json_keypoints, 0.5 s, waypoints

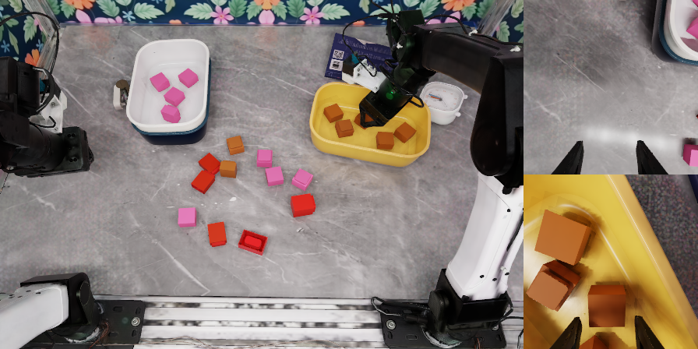R 421 -235 40, 16 18 -97, 73 -69 -1, 48. L 246 329 141, 39 4 -92, 14 -99 2, 49. Camera -90 -6 701, 48 1 -88, 1 -100 -1
{"right": {"points": [402.0, -256.0, 156.5, 396.2, -211.1, 40.2, 445.6, -257.9, 39.7]}, "left": {"points": [199.5, 324.1, 251.1, 251.4, 294.8, 141.3, 241.6, 363.3, 140.2]}}

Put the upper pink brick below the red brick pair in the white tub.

{"right": {"points": [387.3, -257.1, 231.6, 380.2, -212.0, 115.3, 430.5, -260.0, 114.4]}, "left": {"points": [194.5, 191.7, 206.2, 207.8, 156.5, 87.0, 198.9, 226.3, 86.2]}}
